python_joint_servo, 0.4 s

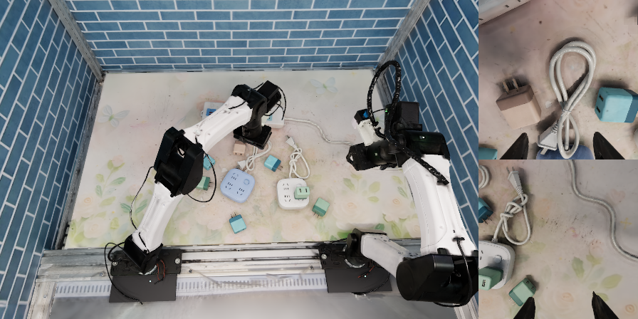R joints -6 62 63 -67 -8 -19, 239 -305 191, 39 11 -91, 25 -97 0, 48. L joints -42 133 123 -72 2 -14, 354 -23 83, 7 -10 -99, -48 -88 5, 55. Camera -131 50 901, 46 -3 -89, -3 -100 1
right.servo_j([-0.098, 1.090, 1.096, -1.175, -0.141, -0.329])
right.gripper.move(0.048)
left.servo_j([-0.730, 2.329, 2.139, -1.260, 0.029, -0.251])
left.gripper.move(0.055)

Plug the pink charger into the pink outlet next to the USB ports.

right.gripper.move(0.047)
left.servo_j([-0.666, 2.426, 2.312, -1.418, 0.013, -0.353])
left.gripper.move(0.056)
